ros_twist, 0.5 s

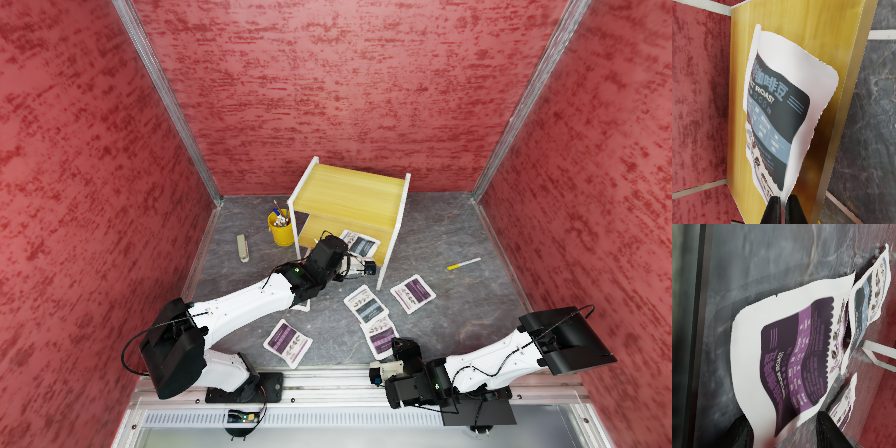R 96 -120 24, 70 22 -67, 64 22 74, 35. L 312 32 202, 75 -36 -55, -57 5 -82, 2. Camera -128 53 863, 64 0 -77, -1 -100 -1

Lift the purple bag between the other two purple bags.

right_twist: {linear: {x: -0.003, y: -0.003, z: 0.027}, angular: {x: 0.07, y: -0.22, z: -0.01}}
right_gripper: {position: 0.000}
left_twist: {linear: {x: 0.025, y: 0.003, z: -0.034}, angular: {x: 0.07, y: 0.07, z: 0.04}}
left_gripper: {position: 0.026}
